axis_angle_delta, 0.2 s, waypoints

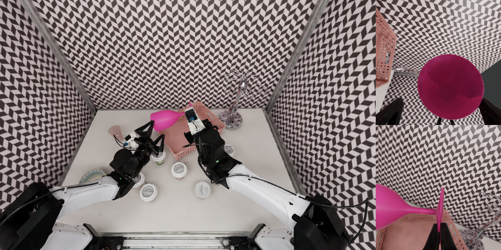R 389 -72 316, 97 25 -2, 24 -92 32, 4. L 372 76 257, 90 -41 14, -3 27 96, 92. Camera -44 -55 793, 64 1 -77, 0 -100 -1

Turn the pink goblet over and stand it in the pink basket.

right position: 0.0 0.1 -0.3; rotation: -0.80 0.56 0.21 0.6; gripper: 0.0
left position: 2.2 -1.1 1.4; rotation: -0.80 -0.42 -0.43 2.5; gripper: 9.3
